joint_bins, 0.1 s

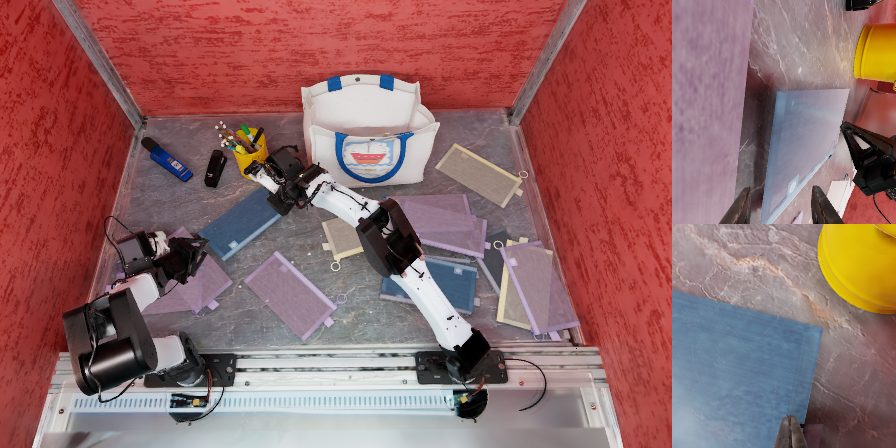R joints 42 148 126 -35 -9 -13, 444 137 17, 29 47 -83, 86 -52 1, 0. L joints 23 76 20 4 40 -50, 288 309 42, 68 -41 -61, 52 -32 79, 36. Camera -142 -30 982, 47 0 -88, -1 -100 -1

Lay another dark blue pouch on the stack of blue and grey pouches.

128 128 129 128 128 128 0 128 128 128 128 128 128 98
